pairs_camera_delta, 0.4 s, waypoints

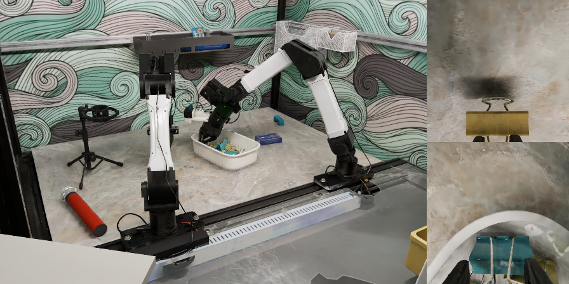R -38 -10 1399, -50 65 57, 22 -55 81, 36. L -163 40 1283, 3 99 17, 99 -5 10, 20. Camera 603, 0 -92 -39

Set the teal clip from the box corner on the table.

R: position x=-6 y=-6 z=+1 rotation rx=+1.2 ry=-1.5 rz=+1.0 grip=-1 | L: position x=-3 y=+18 z=+2 rotation rx=-2.9 ry=+0.2 rz=-0.3 grip=+16
